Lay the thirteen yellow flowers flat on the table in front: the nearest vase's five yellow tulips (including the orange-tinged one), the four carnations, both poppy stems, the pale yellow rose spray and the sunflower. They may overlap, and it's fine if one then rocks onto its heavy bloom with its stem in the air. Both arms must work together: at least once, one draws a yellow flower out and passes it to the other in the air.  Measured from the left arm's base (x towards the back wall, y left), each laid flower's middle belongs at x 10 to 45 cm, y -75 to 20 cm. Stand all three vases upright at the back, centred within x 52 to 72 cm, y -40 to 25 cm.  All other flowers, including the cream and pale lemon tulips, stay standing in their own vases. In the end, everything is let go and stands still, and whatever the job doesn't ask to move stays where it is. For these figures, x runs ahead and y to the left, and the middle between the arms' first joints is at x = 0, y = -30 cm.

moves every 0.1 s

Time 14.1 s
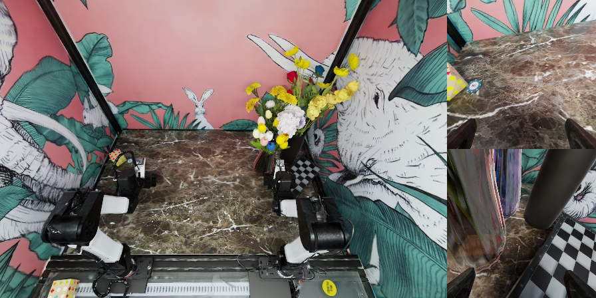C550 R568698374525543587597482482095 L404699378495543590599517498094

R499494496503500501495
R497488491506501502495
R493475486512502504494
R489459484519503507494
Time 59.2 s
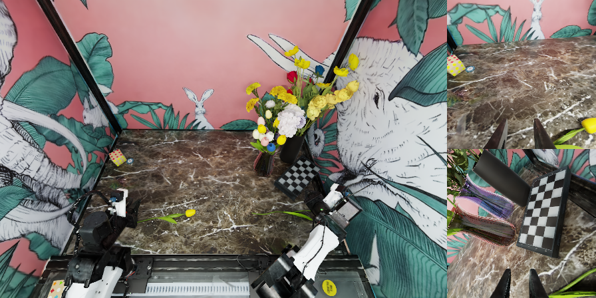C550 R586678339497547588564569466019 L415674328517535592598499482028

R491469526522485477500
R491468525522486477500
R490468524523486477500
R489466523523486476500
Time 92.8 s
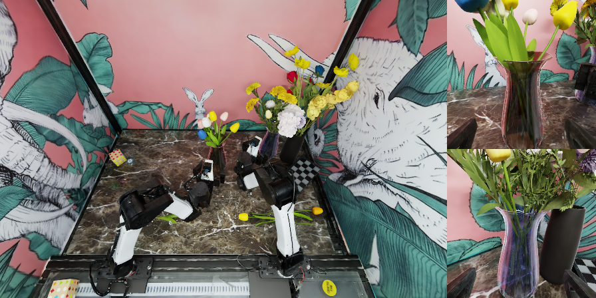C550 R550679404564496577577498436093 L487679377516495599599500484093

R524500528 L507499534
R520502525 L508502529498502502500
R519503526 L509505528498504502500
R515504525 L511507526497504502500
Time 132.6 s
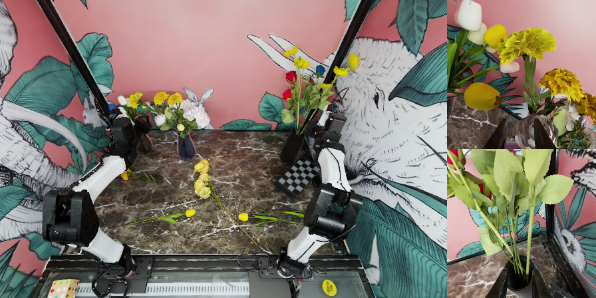C550 R598645406511538592594528478025 L413642409501517599574433511028

R512472503509504495500 L500498499
R512473503509504496500
R510475502508503496500
R507482501506502497500
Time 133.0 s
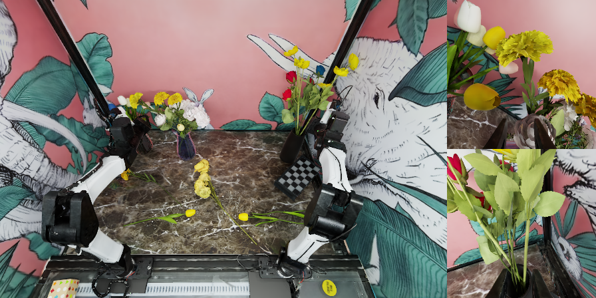C550 R601640407514532594594526477025 L413641408501516599574433510028

R503490500503501498500
R500496500
R499498499
hold
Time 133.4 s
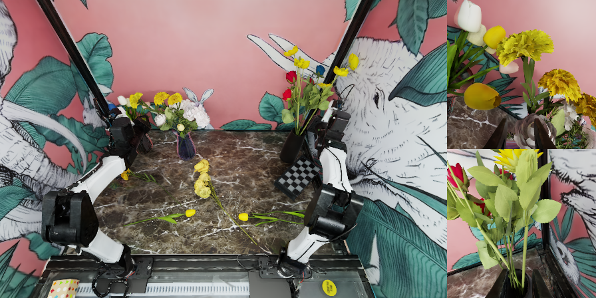C550 R601638407516530594594526476025 L413641408501516599574433511028

hold
hold
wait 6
R501502503499502500500 L500498502500499497500
R503502507498504500500 L500497504499498495500
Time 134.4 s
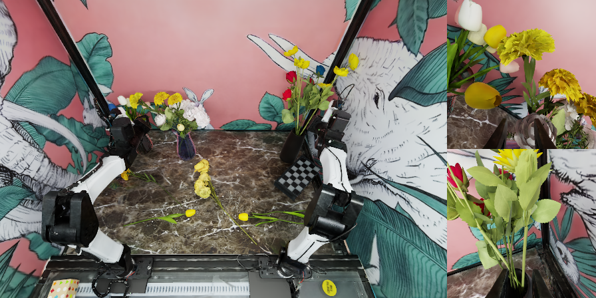C550 R602638407516530594594525476025 L413641408501517599573432511028

R507505516498506500500 L500494509497496489500
R510512524497508500500 L500491514496494485500
R510523530496506501500 L499494520495493484500
R510531530495504502500 L500506523493493484500
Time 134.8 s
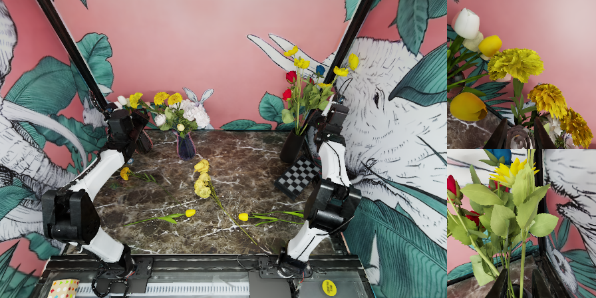C550 R604636413522528593593523471025 L412634412499517599563424514028

R510529529495503503500 L499517527492494488500
R509523527497502502500 L498522529493496493500
R505517520498501502500 L498520523495497496500
R503516516 L498517521497498498500
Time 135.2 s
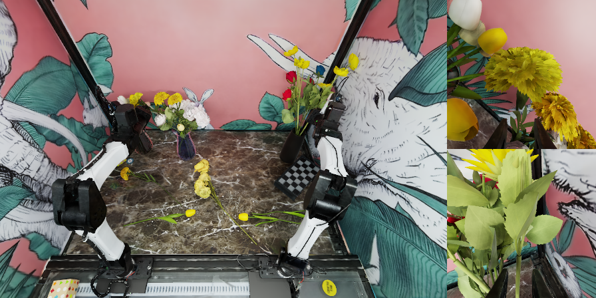C550 R607640420523530592592523469025 L413638419497522598557420520028

R502516514 L498512519
R502516515 L497507520
R502519514497501502500 L498508519
R501519511497501502495 L499509516
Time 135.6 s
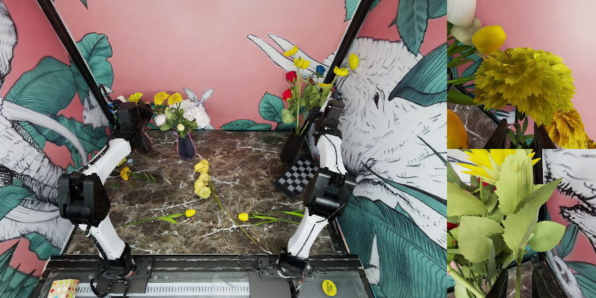C550 R608640423523529593592523469024 L413639423497522598556420519028

R500519508497501502495 L499510515
R500517505497501502494 L498510515
R500516505497500502494 L498510515
R500516505497500502494 L498510515
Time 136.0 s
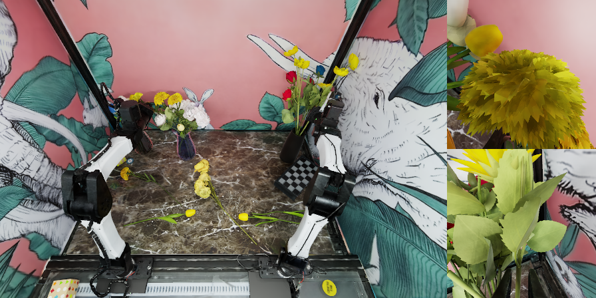C550 R608640423524530592592523469016 L413639426497521598556419519028

R500516505497500502494 L497510511498499500495
R499515505498500502495 L497510509498499500495
R499511503498500501495 L497510506498499500494
R499505501499500501495 L497509506498499500494
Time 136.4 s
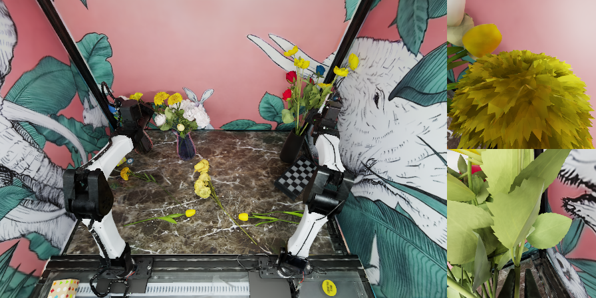C550 R607644424523532592592524469008 L413639427497522598556420519022

R500501500500500500495 L497509506498499500494
R501501499500501500495 L497509506498499500494
R501501499500501500495 L497509505498499500494
L497507503499499500494
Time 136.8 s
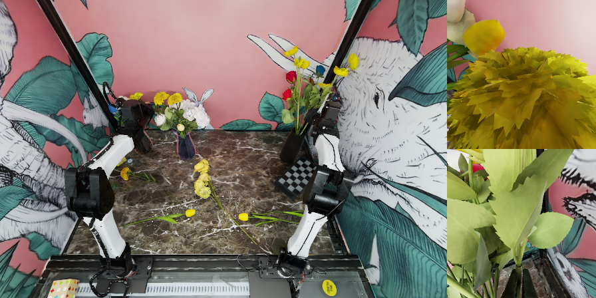C550 R607644424523532592592524469005 L413641428497523597556420521013

R501501499500501500507 L497503502500499500495
L498499500500499500495
L499499500500499500495
L499500500500499500495
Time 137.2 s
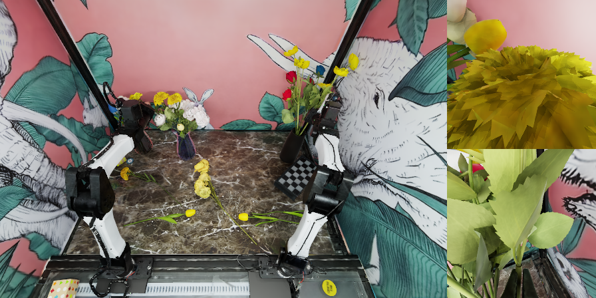C550 R607644424523532592592524468005 L413641429497523597556420521005

hold
hold
L502500500
L504500500
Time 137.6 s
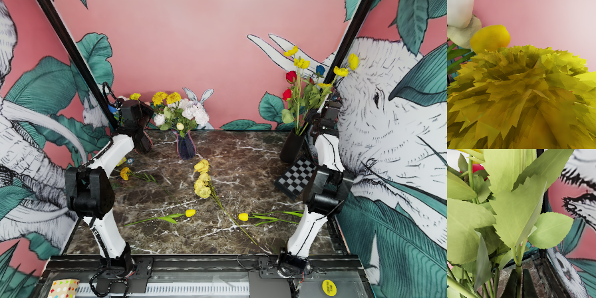C550 R607644424523532592592524468005 L412642429495524597557421522003

L504499500501502498507
L504499500
L503500500
L503500500
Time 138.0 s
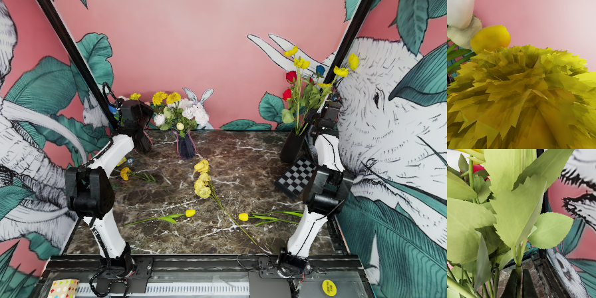C550 R607644424524532592592524468005 L411642429495524597557421522003

L503500500
L503499500
L503500500
L503500500
L502500500
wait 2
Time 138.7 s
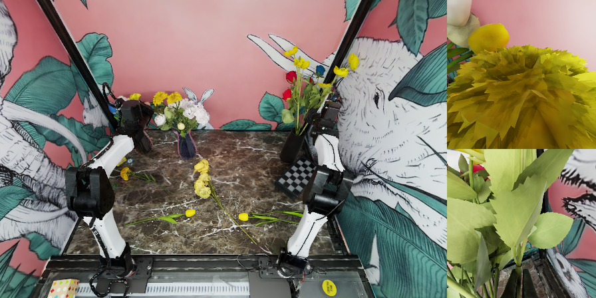C550 R607644425524532592592524468005 L412642429496523597557420521003

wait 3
R501492500 L498491500
R502483500501500500500 L495482501
R503464499503500498500 L489464500501499500500
R502446499505500496500 L485447499
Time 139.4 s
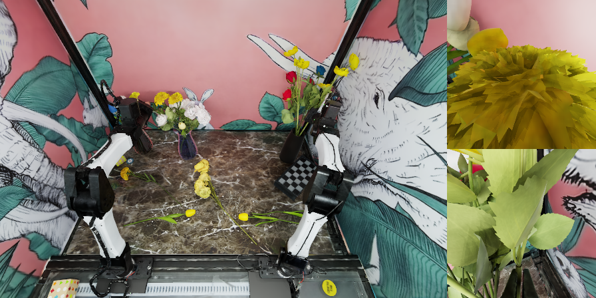C550 R607642424524534591591524467005 L411638429497524597555419522003

R501428497509500493500 L481434496504498502500
R500419495513500490500 L479431494505498503500
R496423490513500488500 L478437491503497505500
R492426484513500487500 L477443489502496505500
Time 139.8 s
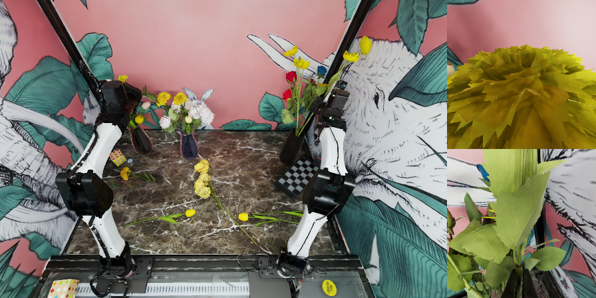C550 R608627423527527592592523467005 L406616428497517599553416516003

R486419477515500485500 L477447485502496505500
R488425478514499486500 L482467488500496506500
R483417474516499484500 L481466486501496506500
R479418470517499483500 L480466480502494507500
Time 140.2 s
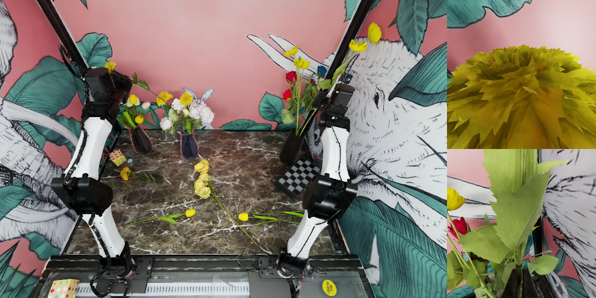C550 R605615418529520594592519467005 L402601425496511599550414512003

R482433476515499485500 L481476483501495508500
R479432472516500485500 L479472477502493508500
R478430469516500484500 L477461468504492508500
R476428465516501484500 L475445457508492509500
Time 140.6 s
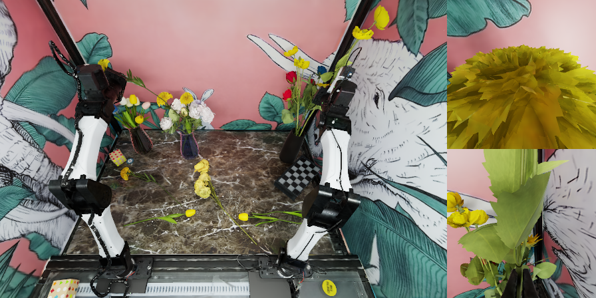C550 R600603411530510595594515468005 L398598423494510599549414512003

R481437472515500485500 L479446459509492509500
R483431471515501486500 L482444450512492510500
R484430471514501486500 L485449444513491510500
R478436469513501487500 L488463441513490509500
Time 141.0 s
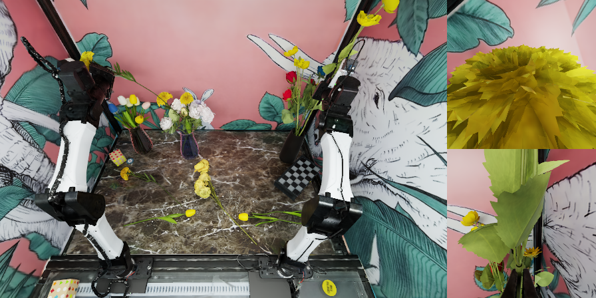C550 R595591405531500595594510469005 L396586411491500600550413505003

R472439465513500486500 L490471440513489509500
R469444461513501487500 L492476442514488509500
R477454467512501488500 L492478456512489509500
R475464469512502488500 L492481458512488509500
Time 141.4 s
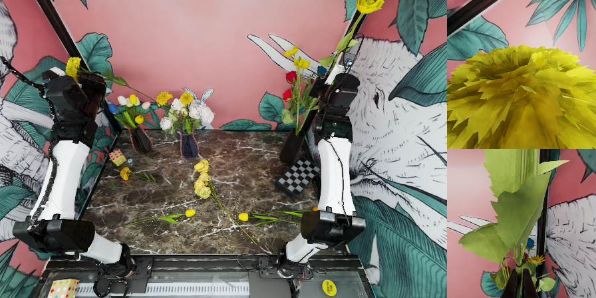C550 R586581397530491595595506470005 L395582396487490599550413498003

R472473470512502488500 L495485456512488509500
R465477468512502488500 L497492450511488509500
R472470471513502489500 L495487456510488509500
R474463467515503489500 L494482453512488509500
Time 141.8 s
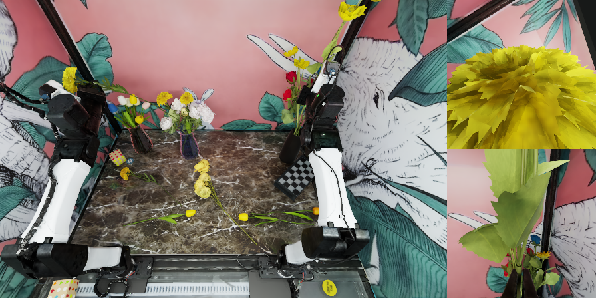C550 R575583392528487595596502472005 L397583385483480597550414491003

R473462465515504490500 L495486452512487509500
R468468462514504490500 L496496449510487509500
R475468468513503491500 L495494458508487509500
R479472470509503492500 L492490456506488508500
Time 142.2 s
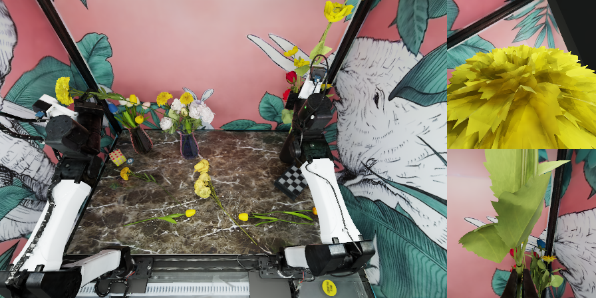C550 R564580385527480594596498472005 L398583373480470593551415484003

R479476472506502492500 L492490454502488508500
R474483471502501491500 L493496450499489507500
R480484476502500492500 L492498461497490507500
R486496477497500489500 L489516469489490504500
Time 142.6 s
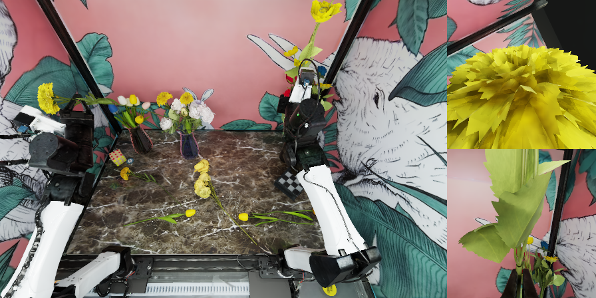C550 R556579379525479595596494474005 L398577358477463590550416478003

R487510478491498487500 L489535477479491501500
R488512482490498487500 L490540486477492500500
R486517482489496486500 L490546484475493498500
R487522483487495485500 L488551483474493497500
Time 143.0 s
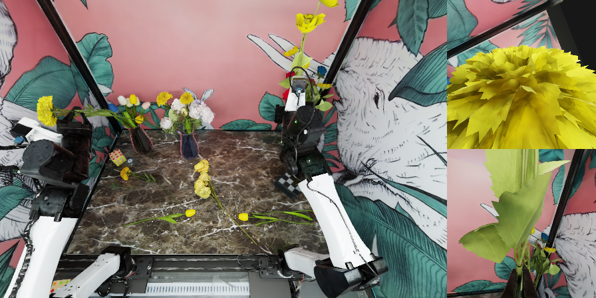C550 R552586375521488597596482477005 L398586353475478594545411491003

R489520486489495487500 L489544485477494499500
R490522486488494486500 L489546484477494498500
R490525486488493486500 L489549484477494497500
R491523487489493487500 L490543485479494499500
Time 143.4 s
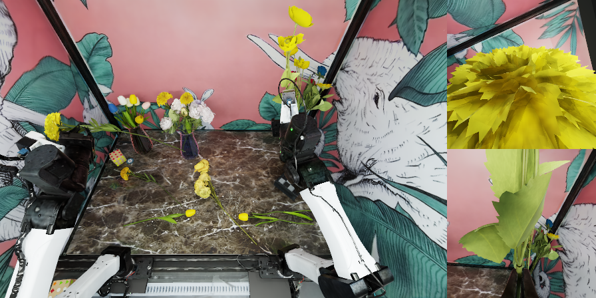C550 R551597371518502598594470484005 L397597349475496597536407505003

R490525487489492487500 L490547486478495499500
R490526487489492487500 L490551486477495498500
R490524488490492488500 L490547486479496499500
R491525488489491487500 L490551486478496499500
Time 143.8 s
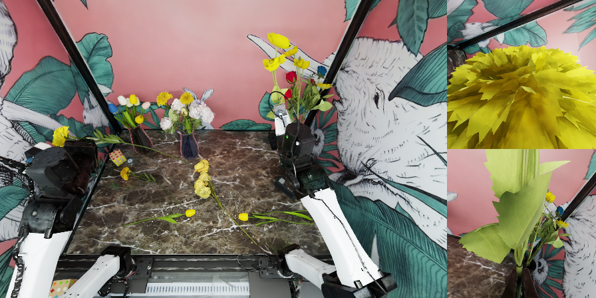C550 R549609368514516598591459494005 L396608347475513596528406520003

R492527488489490487500 L491555487477497499500
R493524489490491488500 L493551488478497499500
R493527488489490488500 L493552487477498499500
R493527489489490488500 L493552487477498498500
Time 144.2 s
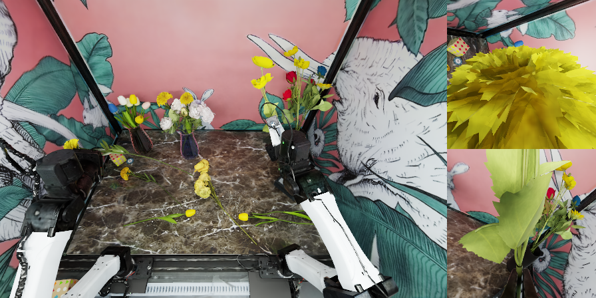C550 R548621365510530595587450506005 L396621346477531592519408535003

R494525490490491489500 L492550488478498500500
R494527490490490489500 L494554488477499499500
R494528490489490489500 L495555488477500499500
R494524490491490490500 L494550488479500499500
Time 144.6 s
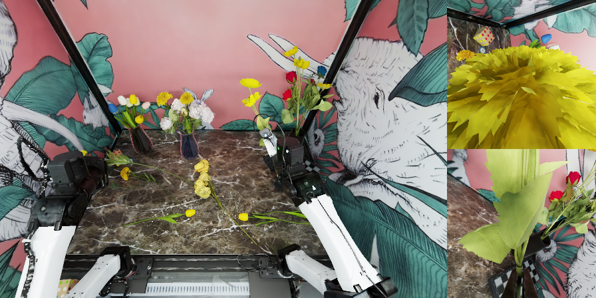C550 R547634362509544590581444519005 L396635345480548585510414551003

R495525490490490490500 L495550487478500499500
R495528490489490489500 L496550486478500498500
R495524492491490490500 L496546486479501500500
R495527492489490490500 L496549485478501499500
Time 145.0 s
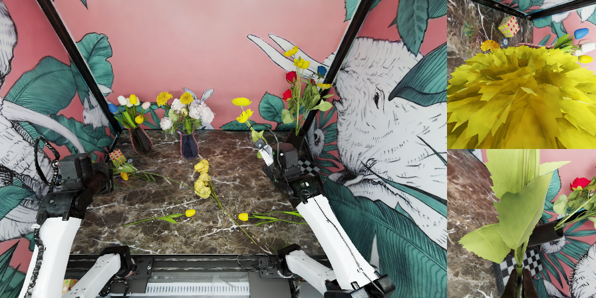C550 R547646358509556583574441532005 L396648344485563576502423564003

R495529492489489490500 L496549484478501498500
R494525494490490491500 L496545484480502499500
R494530494488490490500 L497546483479502499500
R493532494487489489500 L498547483479503498500
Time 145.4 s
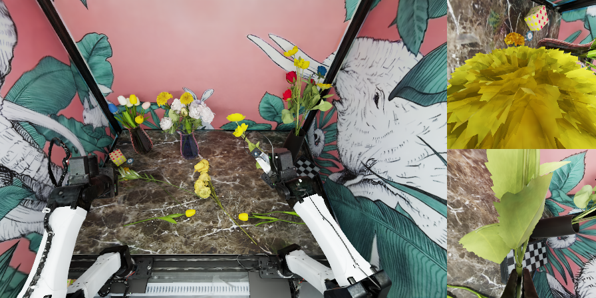C550 R548657355510566574567440544005 L397661343491576564495435576003

R494529496489490490500 L497542483480503499500
R494532495487489490500 L497544481479503498500
R494534495487489490500 L497545481479503497500
R493529496488489492500 L497541481480504498500
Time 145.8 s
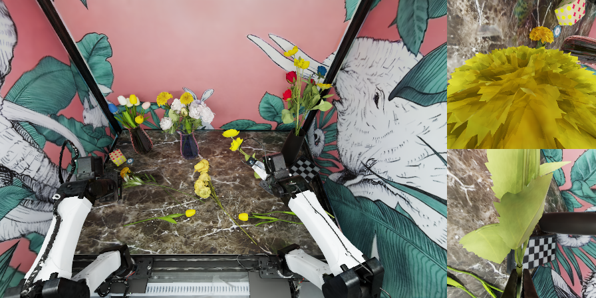C550 R548669352513576564559442557005 L397674342498586551489449586003

R493533495487489491500 L498543481480504497500
R493534496487489491500 L499543481480505497500
R493531497488489492500 L498540481481505497500
R495534498490490493500 L498542483483505498500
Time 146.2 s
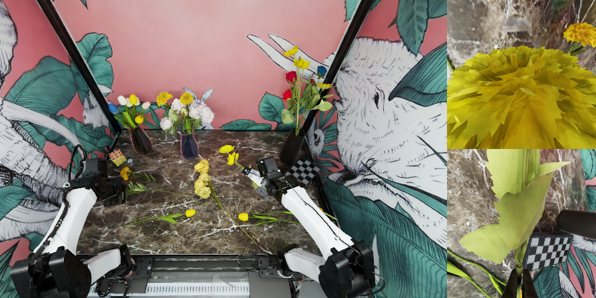C550 R548682349516584552550448569005 L398687340507593536483466592003

R495534500492491494500 L497542485486506500500
R495537501493491494500 L497546485487507500500
R493524506497492496500 L496532487490507502500
R493519509501494498500 L495528489493507504500
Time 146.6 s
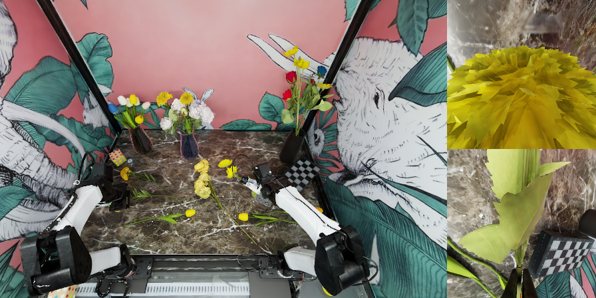C550 R548694346519588543545453576005 L399699338512596527481476595003

R493516512504495500500 L494525491496507505500
R494519512504495501500 L494529489496507506500
R494518511503495501500 L494528488495507505500
R493512513504495501500 L494522490496507506500
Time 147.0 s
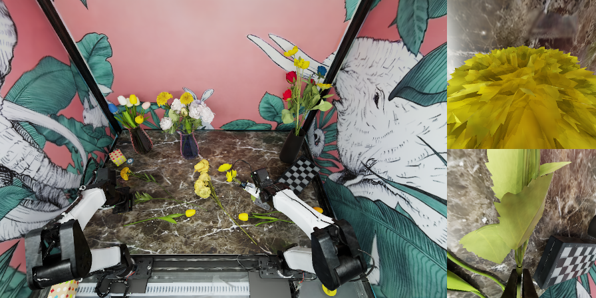C550 R548702346520588543544453577005 L399707338512596527481476595003

R492506514505495501500 L493515491497507506500
R492504513504495501500 L493513490496508506500
R493504511503496501500 L494512489495508506500
R494505510503496501500 L494514487494508506500
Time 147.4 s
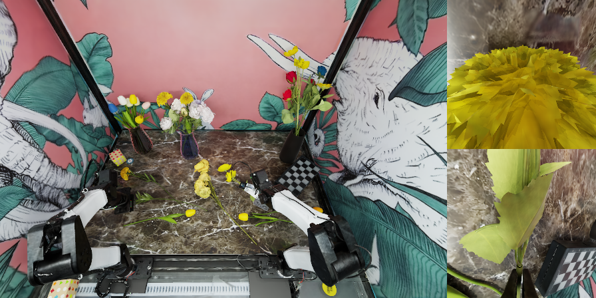C550 R548705347519588544544452576005 L398710340512595529481474594003

R495506509503496501500 L495514486494507506500
R495506509502496500500 L495514485494507506500
R494504510502495500500 L495513486494508506500
R494501510503495501500 L495510486494508505500
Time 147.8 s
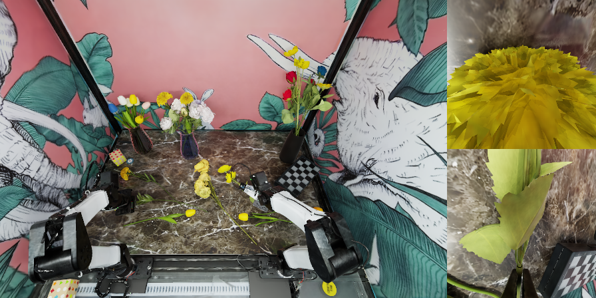C550 R548708347519588544544452576005 L398712339512595529481473594003

R495499509503496501500 L495507486494508505500
R494497508502496500526 L496507484493508505527
R494496508502495500526 L495507484493507506527
R495496508501495500517 L495507484493507506516
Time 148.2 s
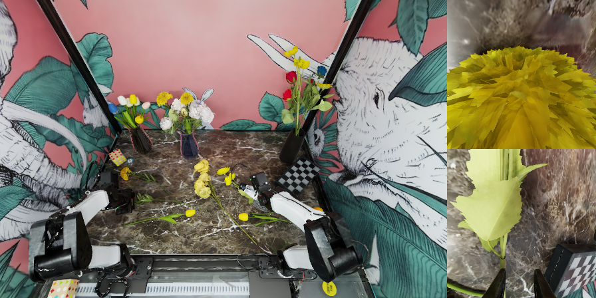C550 R548708347519587545544451575030 L398712340512595530481473594028

R495496507501496500500 L495507483493507505500
R495497506501496500500 L496506484493507505500
R495497506501497501500 L496505486494506504500
R496496506 L497503491496505503500
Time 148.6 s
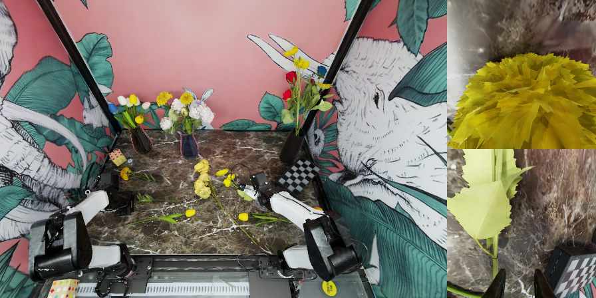C550 R547708348519587546542451576030 L398714337510596525486476596028

R497496504 L499502494498503502500
R498497503 L500501498
hold
L500499502
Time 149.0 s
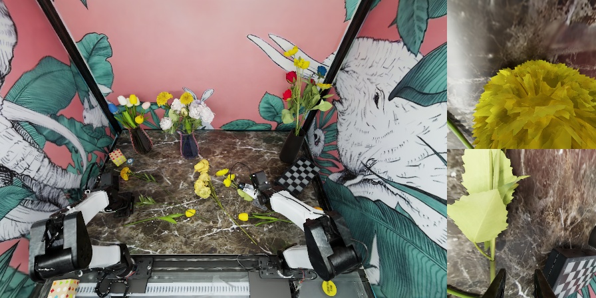C550 R547707349517587547541450577030 L397714335509597523488478597028

L500498502
L500498502
L500499502
L500499502
L500499502
L501499502
L500499502
L500499502
R499492496 L500490500
R497485491 L499482498
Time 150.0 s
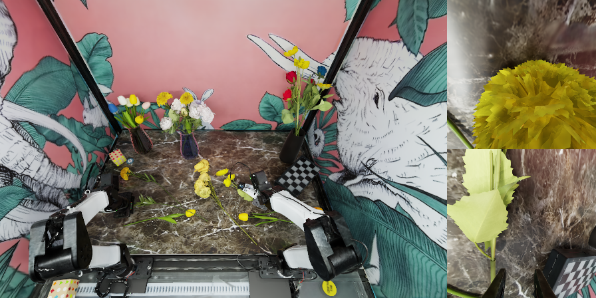C550 R546707349517587547541451577030 L397714335509597523488478597028

R495468482 L498463496502501501540
R492454473 L497446496504503502540
R497443471501504502495 L500441503507508506540
R505441470501507504495 L505446506509512509526
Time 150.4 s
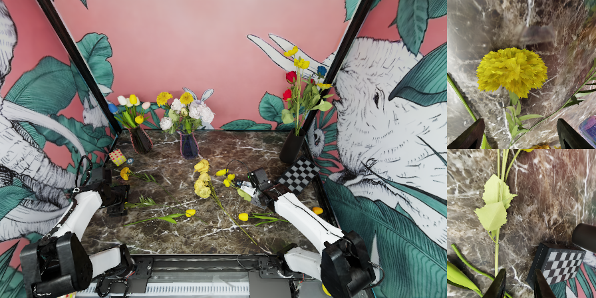C550 R541690345511585552541448575028 L396698337506595532491469595083

R518451482502511508494 L509456511509514512517
R525459493503513511494 L510460516510515514500
R529468507504514515494 L507459525513515515500
R526470515506513517500 L505457530515514516500
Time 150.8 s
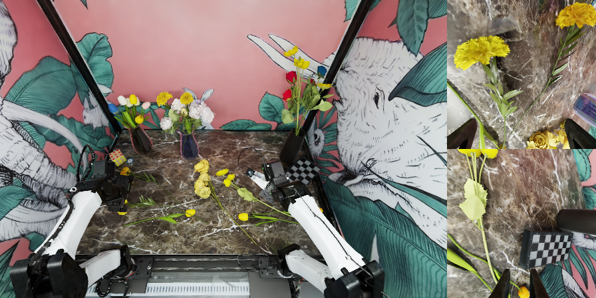C550 R549675346510582557558449564020 L400687342501592540510460591093

R523469523508510520500 L506456535517514516500
R520467528511508520500 L507454540519514517500
R520466535513507521500 L508454543520514517500
R519467540514506521500 L509453546520514517500
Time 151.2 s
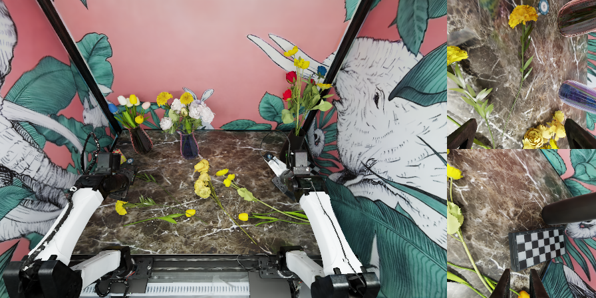C550 R558666352505578563574455550020 L404677350497585552527450582093

R519471540514506520500 L508457545519513516500
R518472538514505519500 L508459544519512515500
R513475532513504517500 L506463538517510513500
R514474533513504516500 L508462538517510513500
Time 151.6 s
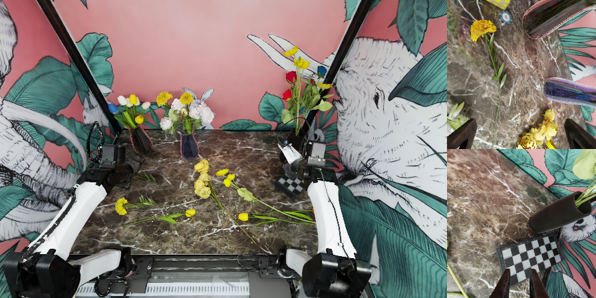C550 R568659364498570571586465538020 L408668361495576565545444569093

R516473534513505517500 L510460539517511513500
R517475532512506516500 L510462537517510512500
R520475533513506516500 L510461537517510512500
R520474533513506516500 L511460538518510513500
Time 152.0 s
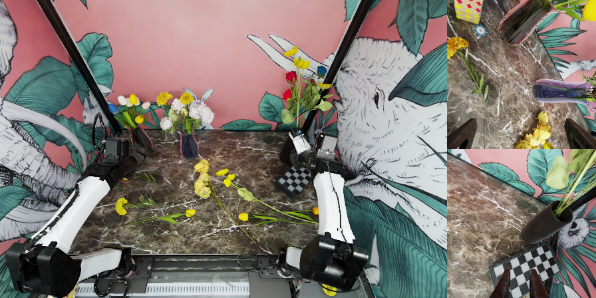C550 R574653373494563578592474528020 L411661370495568573558442558093

R520475531512506515500 L511460537518510512500
R521474532513506516500 L512459538518510512500
R522473533513507517500 L513457539519510512500
R522475531513506516500 L513458537518510511500
